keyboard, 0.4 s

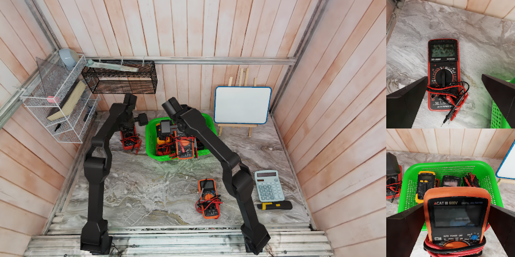R -46 661 541, -7 80 60, 99 1 11, 76. L -341 800 660, -21 90 38, 93 7 35, 86. Camera 907, 0 78 63, 100 0 0

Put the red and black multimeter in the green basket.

R> d3 r4 w18 i2 q1 j1 x40 L> a14 f11 w2 k1 q1
